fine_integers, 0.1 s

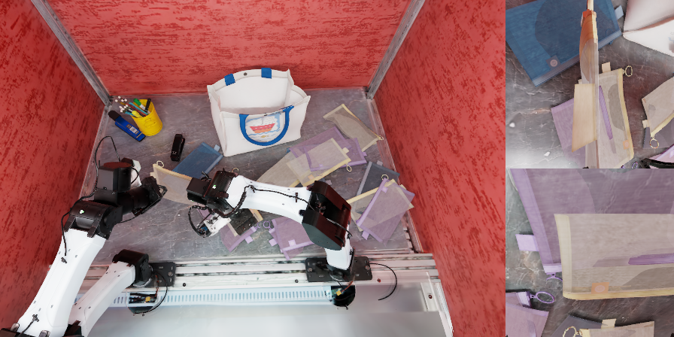R 160 -1 111, 12 -14 -98, 82 57 2, 91. L 210 219 196, 54 -35 -76, 29 -77 56, 1. Camera -115 -40 934, 47 -1 -88, -3 -100 -1
15982,-148,11148,13854,26290,-1020,9095,21047,21860,19584,24801,6080,6393,149

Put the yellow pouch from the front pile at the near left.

17296,-193,12750,14097,25633,-435,9123,18837,23953,21005,24082,3254,5527,0
